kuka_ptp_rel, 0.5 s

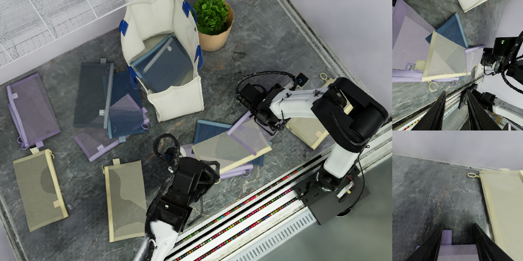R joints 17 105 42 -28 53 92, 281 -363 13, 22 -77 -60, -97 -26 -2, 55. L joints -52 81 43 -10 14 -73, 190 -14 105, 17 -67 -72, 19 -70 69, 37. Camera 102 87 1010, 22 -13 -97, -51 -86 0

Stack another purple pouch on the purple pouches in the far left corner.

R: PTP_REL {A1 9.80, A2 3.76, A3 5.52, A4 -13.26, A5 -2.88, A6 14.75}
R: GRIP(56.1)
L: GRIP(37.0)
